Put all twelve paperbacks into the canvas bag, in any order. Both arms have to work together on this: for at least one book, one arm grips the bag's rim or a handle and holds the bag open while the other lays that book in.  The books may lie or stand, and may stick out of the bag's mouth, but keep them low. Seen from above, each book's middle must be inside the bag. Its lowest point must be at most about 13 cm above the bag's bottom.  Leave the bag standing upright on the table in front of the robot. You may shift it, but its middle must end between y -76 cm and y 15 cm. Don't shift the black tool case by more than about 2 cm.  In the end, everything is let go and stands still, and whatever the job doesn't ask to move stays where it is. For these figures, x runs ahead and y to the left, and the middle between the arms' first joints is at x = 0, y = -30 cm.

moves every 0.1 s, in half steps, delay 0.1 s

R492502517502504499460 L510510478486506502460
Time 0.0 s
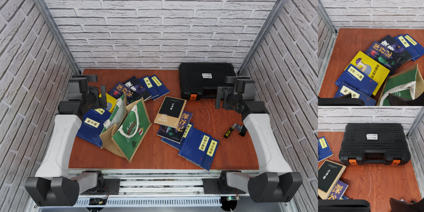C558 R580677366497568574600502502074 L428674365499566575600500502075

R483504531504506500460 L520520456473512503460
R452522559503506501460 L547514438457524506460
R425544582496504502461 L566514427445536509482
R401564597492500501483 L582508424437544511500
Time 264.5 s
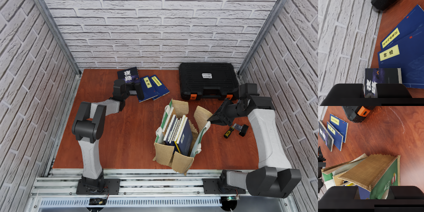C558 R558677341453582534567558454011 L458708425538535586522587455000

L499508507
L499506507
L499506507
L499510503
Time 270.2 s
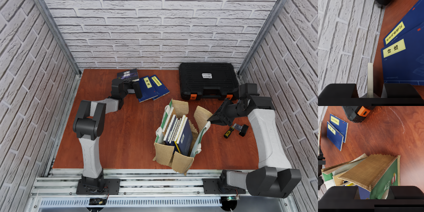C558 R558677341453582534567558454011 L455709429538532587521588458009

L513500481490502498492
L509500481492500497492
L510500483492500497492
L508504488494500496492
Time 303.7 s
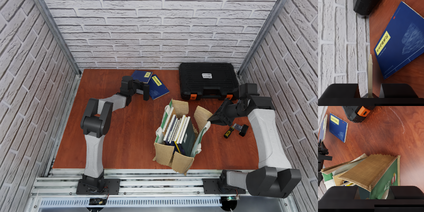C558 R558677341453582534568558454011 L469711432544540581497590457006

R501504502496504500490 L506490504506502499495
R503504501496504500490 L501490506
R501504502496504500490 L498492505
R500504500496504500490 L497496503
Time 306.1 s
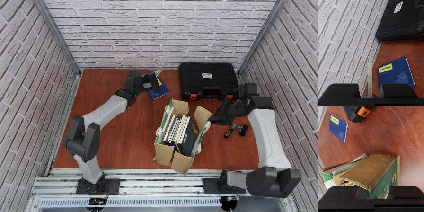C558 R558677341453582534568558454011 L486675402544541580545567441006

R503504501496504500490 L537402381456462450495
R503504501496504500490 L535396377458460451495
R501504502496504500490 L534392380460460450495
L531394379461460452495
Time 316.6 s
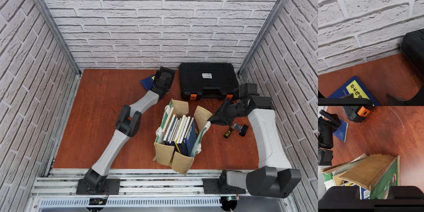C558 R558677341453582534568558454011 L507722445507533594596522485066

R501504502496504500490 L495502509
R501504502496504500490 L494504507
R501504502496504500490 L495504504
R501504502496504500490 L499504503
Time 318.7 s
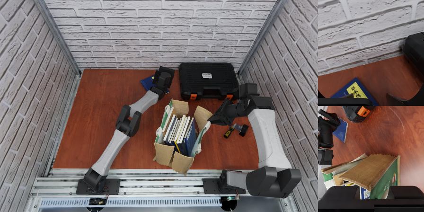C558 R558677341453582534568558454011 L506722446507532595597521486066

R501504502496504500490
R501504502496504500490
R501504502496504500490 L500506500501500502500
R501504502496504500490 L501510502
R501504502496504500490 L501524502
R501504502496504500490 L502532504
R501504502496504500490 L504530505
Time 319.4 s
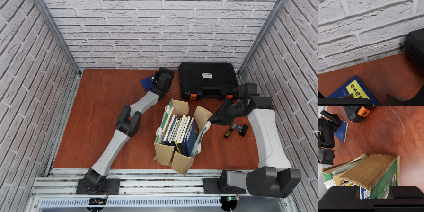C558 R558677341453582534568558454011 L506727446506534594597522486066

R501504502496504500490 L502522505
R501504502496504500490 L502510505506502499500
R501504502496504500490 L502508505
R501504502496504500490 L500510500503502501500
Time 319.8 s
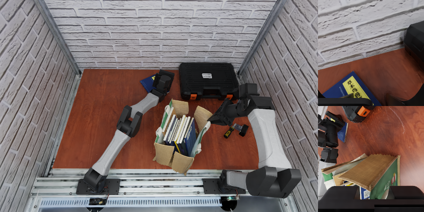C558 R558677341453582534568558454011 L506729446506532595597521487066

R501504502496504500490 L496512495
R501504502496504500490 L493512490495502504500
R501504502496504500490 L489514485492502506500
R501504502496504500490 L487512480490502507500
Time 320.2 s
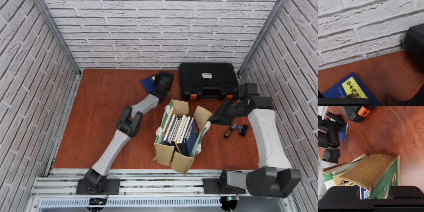C558 R558677341453582534568558454011 L506729446506529595597520488066

R501504502496504500490 L483512477488502508500
R501504502496504500490 L480512470485502511500
R501504502496504500490 L476512467483502512500
R501504502496504500490 L472512462484502514500
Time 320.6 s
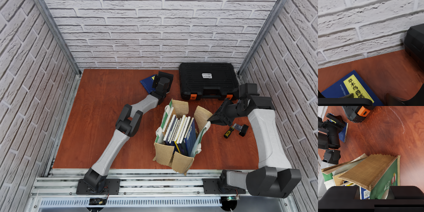C558 R558677341453582534568558454011 L505729443506530595597519488066

R500504500496504500490 L467510460482502514500
R501504502496504500490 L463510455482502514500
R503504501496504500490 L456510452481502515500
R501504502496504500490 L449510448481502517500
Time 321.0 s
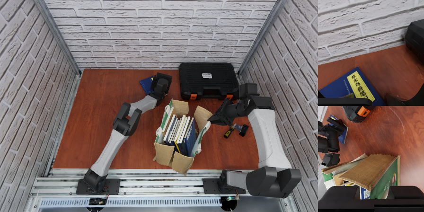C558 R558677341453582534568558454011 L502729438505533594597520487066

R500504500496504500490 L443510446480502518500
L437508447480500518500
R501504502496504500490 L433506447479498516500
R501504502496504500490 L429506448479498516500
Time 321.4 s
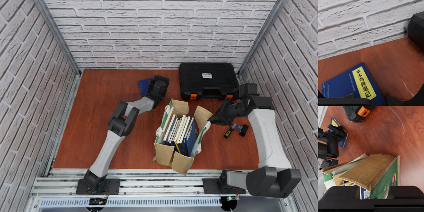C558 R558677341453582534568558454011 L495729430503539592596523487066

R501504502496504500490 L424506448481498515500
R501504502496504500490 L422508452481496515500
R501504502496504500490 L418508453479496516500
R501504502496504500490 L415506457481496517500
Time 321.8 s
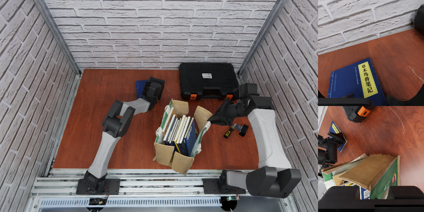C558 R558677341453582534568558454011 L488729425501543590596524488066

R501504502496504500490 L412506456481494517500
R501504502496504500490 L412504460483494516500
R501504502496504500490 L417504465482492514500
R501504502496504500490 L424506466482494514500
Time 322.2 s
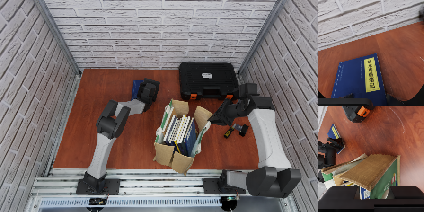C558 R558677341453582534568558454011 L480729421499546589596525489066

R501504502496504500490 L429508468483494516500
R501504502496504500490 L440502470481494517500
R500504500496504500490 L452498471480494518500
R500504500496504500490 L464466474481494517500
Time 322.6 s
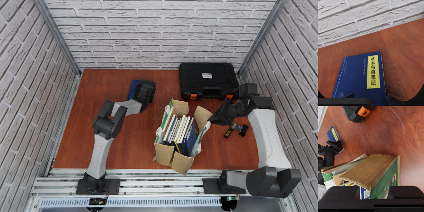C558 R558677341453582534568558454011 L475729418496549587596526489066

R503504501496504500490 L471434480483496516500
R503504501496504500490 L481412491490496513500
R500504500496504500490 L492388508502498505500
L498392516511500500500
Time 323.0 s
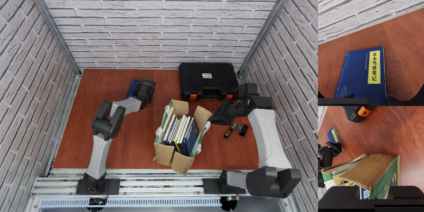C558 R558677341453582534568558454011 L473728415492557582594531488066

L501402517514500498500
R501504502496504500490 L500416515514500498500
R503504501496504500490 L500428515512500497500
R503504501496504500490 L502430514512502497500
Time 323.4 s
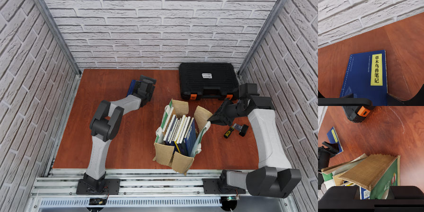C558 R558677341453582534568558454011 L473724416491556582594531489066

R500504500496504500490 L503428516512502497500
L504432518514502496500
L503446516512500497500
R501504502496504500490 L500472509505500498500
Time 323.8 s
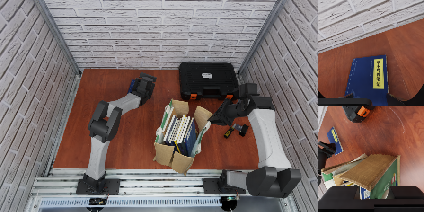C558 R558677341453582534568558454011 L473715418493552585595530490066

R501504502496504500490
R501504502496504500490 L497516499
R501504502496504500490 L498518496
R501504502496504500490 L500518496
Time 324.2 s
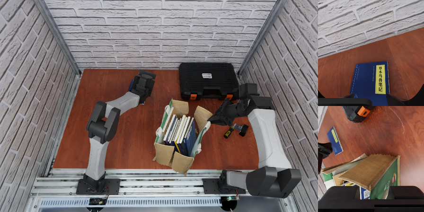C558 R558677341453582534568558454011 L473713418493551586595530491066

R501504502496504500490 L501518497
R501504502496504500490 L501518497
R503504501496504500490 L500518496
R501504502496504500490 L501516497
R500504500496504500490 L501516497
L501516497
R501504502496504500490 L501516497
R501504502496504500490 L501514497
R501504502496504500490 L501508497
R501504502496504500490 L501504497
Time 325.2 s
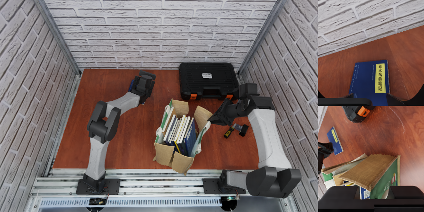C558 R558677341453582534568558454011 L473715418492552585595530490066

R501504502496504500490
R501504502496504500490
R500504500496504500490 L510506513498508490500
R501504502496504500490 L519510529495514483500
R501504502496504500490 L514506557496514476500
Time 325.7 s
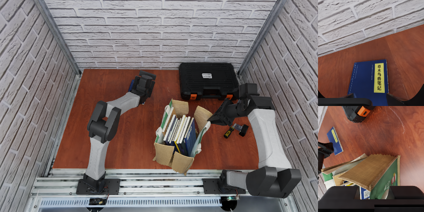C558 R558677341453582534568558454011 L474716419496553585595528487066

R501504502496504500490 L506494583500512470500
R501504502496504500490 L504482592501510467500
R501504502496504500490 L500476594502508466500
R503504501496504500490 L503478591503508468500
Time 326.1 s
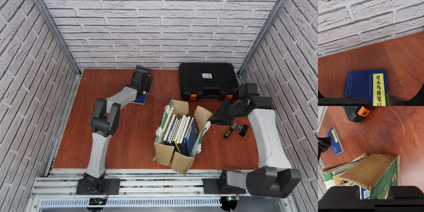C558 R558677341453582534568558454011 L472716435507553585598513484066

R501504502496504500490 L506484576501508473500
R500504500496504500490 L505496570503506477500
R500504500496504500490 L504502562503504481500
R501504502496504500490 L502504549502502484500
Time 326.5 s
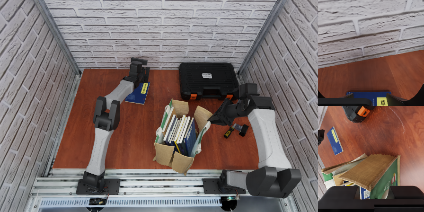C558 R558677341453582534568558454011 L472715446513549586598504482066

R501504502496504500490 L502514539501502488500
R501504502496504500490 L501518528503500492500
R501504502496504500490 L502518523504500494500
R501504502496504500490 L501514522
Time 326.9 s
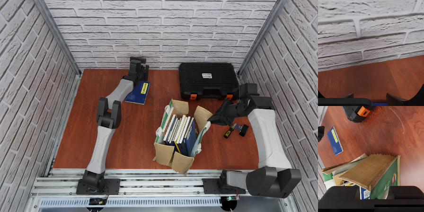C558 R558677341453582534568558454011 L472721451516550585598501482066

R501504502496504500490 L500502524506498495500
R501504502496504500490 L499488522509498496500
R501504502496504500490 L497486519507498497500
R500504500496504500490 L497488519507498497500
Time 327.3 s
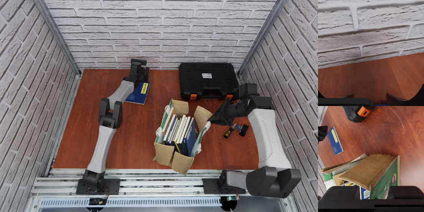C558 R558677341453582534568558454011 L472724452516550585598500482066

R500504500496504500490 L497492519507498497500
R501504502496504500490 L497500517505498498500
R501504502496504500490 L496498515505498498500
R501504502496504500490 L496492515507498497500
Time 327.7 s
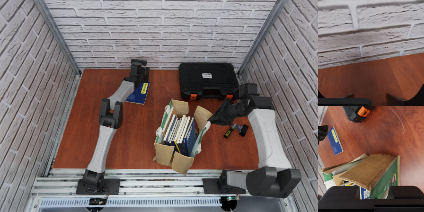C558 R558677341453582534568558454011 L473726453516550585598500482066

R501504502496504500490 L496484515507498497500
R501504502496504500490 L496478515507498497500
R503504501496504500490 L496478515507498497500
R501504502496504500490 L498478514507498497500
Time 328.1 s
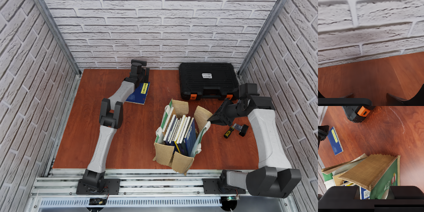C558 R558677341453582534568558454011 L472726453516550585598500482066

R500504500496504500490 L497484512505498498500
L500490509
R501504502496504500490 L500496504
R501504502496504500490
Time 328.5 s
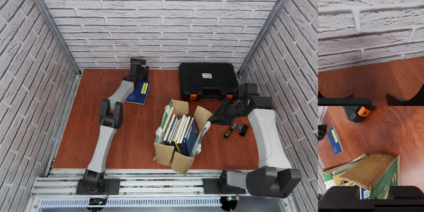C558 R558677341453582534568558454011 L472724455516548586598500482066

R501504502496504500490
R501504502496504500490
R501504502496504500490
R501504502496504500490
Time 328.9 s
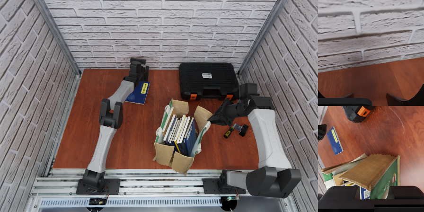C558 R558677341453582534568558454011 L472723455516547587598499483066

R501504502496504500490 L503508501502502499500
R501504502496504500490 L506510504504504500500
R501504502496504500490 L506522504504504500500
R501504502496504500490 L504532500
R501504502496504500490 L504540498
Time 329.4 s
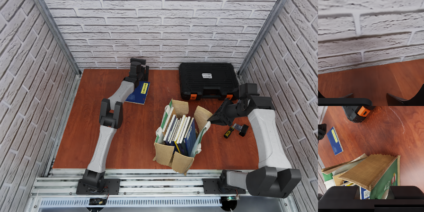C558 R558677341453582534568558454011 L472724456516544588598499482066

R501504502496504500490 L502544495496504502500
R501504502496504500490 L501544493495504502500
R501504502496504500490 L500540491495504502500
R501504502496504500490 L501530493495504502500
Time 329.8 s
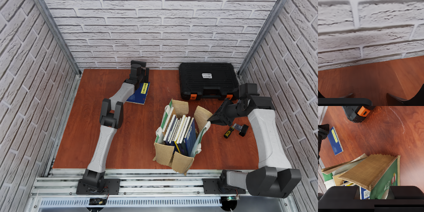C558 R558677341453582534568558454011 L472729455517545588598499482066

R501504502496504500490 L500526489495504502500
R501504502496504500490 L499526487493502503500
R501504502496504500490 L498524486491502504500
R500504500496504500490 L497518488493502503500
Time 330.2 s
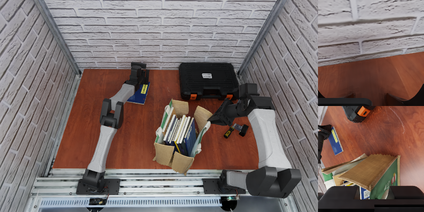C558 R558677341453582534568558454011 L472732455517547587598499481066

R501504502496504500490 L497518484490502502500
R501504502496504500490 L497520477488502503500
R503504501496504500490 L494522476486502504500
R501504502496504500490 L494522476486502504500
R500504500496504500490 L495522478486502504500
L494522476486502504500
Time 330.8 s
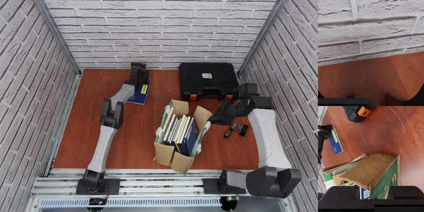C558 R558677341453582534568558454011 L472732455517547587598499481066

R501504502496504500490 L495522478486502504500
R503504501496504500490 L495522478486502504500
R501504502496504500490 L495522478486502504500
R500504500496504500490 L495522478486502504500
L496520480488500503500
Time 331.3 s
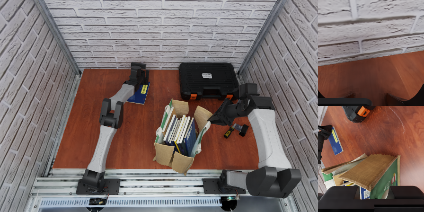C558 R558677341453582534568558454011 L472732453518548586598499480066

R501504502496504500490 L497520484490500502500
R501504502496504500490 L497520488493500503500
R501504502496504500490 L499520492493500503500
R500504500496504500490 L499518492495500502500
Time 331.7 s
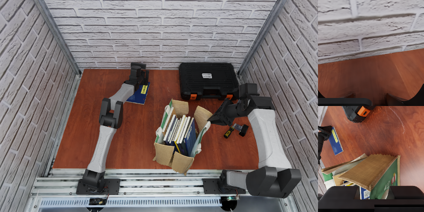C558 R558677341453582534568558454011 L472732453518549585598499480066

R501504502496504500490 L495522478490498502500
R501504502496504500490 L491524465486496502500
R501504502496504500490 L487526451482496504500
R501504502496504500490 L486528445480494504500
R501504502496504500490 L484528439480494504500
